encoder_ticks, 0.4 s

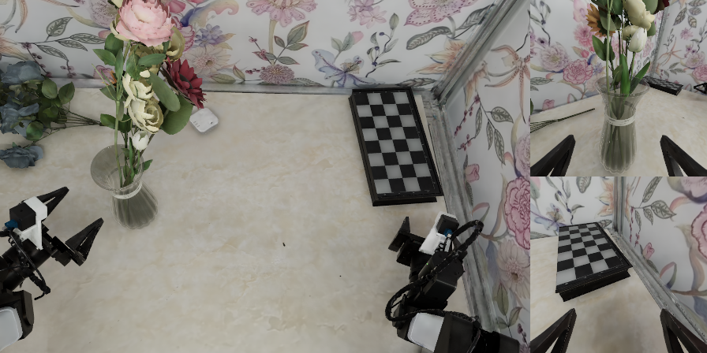R joints -21 89 14 54 0 -1, 340 -437 82, 88 -35 -32, -36 -93 2, 95. L joints 17 83 18 66 57 -3, 336 261 183, 77 -64 1, -64 -76 4, 94. Camera 1 -12 989, 45 -8 -89, -2 -100 8
1809,3056,2212,2668,2046,2038,95,2236,2994,2250,2804,2698,2011,94

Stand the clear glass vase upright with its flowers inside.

1809,3056,2212,2668,2046,2038,95,2241,2985,2252,2828,2716,2005,95
